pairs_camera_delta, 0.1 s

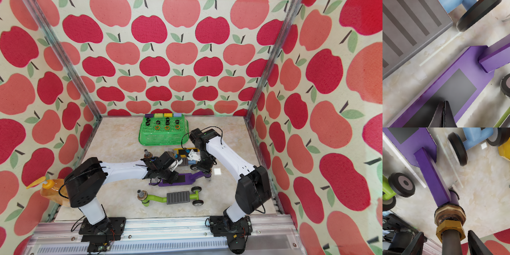R 82 205 796, 11 66 74, 46 -70 55, 51. L -86 279 876, 44 45 77, 76 27 -59, 0. Camera 879, 2 -66 -75

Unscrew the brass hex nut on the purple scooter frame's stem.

R: position x=-1 y=-1 z=+1 rotation rx=+3.9 ry=+24.4 rz=+27.7 grip=+1 | L: position x=-19 y=+22 z=+8 rotation rx=-2.7 ry=-3.9 rz=+2.9
